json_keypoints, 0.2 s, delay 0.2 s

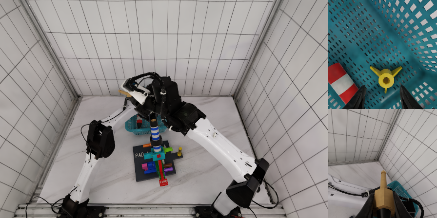R 323 57 437, 59 76 -26, 79 -48 38, 26. L 488 13 76, 30 -18 -94, -53 -85 0, 48. Camera -123 -60 886, 65 0 -76, 0 -100 0
{"right": {"points": [252.2, -35.2, 468.0, 305.2, 67.5, 428.5, 341.2, 45.5, 445.9]}, "left": {"points": [452.1, 35.1, 188.5, 469.8, -15.6, 76.0, 505.9, 42.2, 76.2]}}

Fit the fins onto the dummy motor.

{"right": {"points": [252.3, -35.2, 468.0, 309.8, 64.7, 430.7, 336.6, 48.3, 443.7]}, "left": {"points": [456.5, 31.7, 174.2, 466.0, -14.9, 58.9, 502.6, 42.8, 58.9]}}
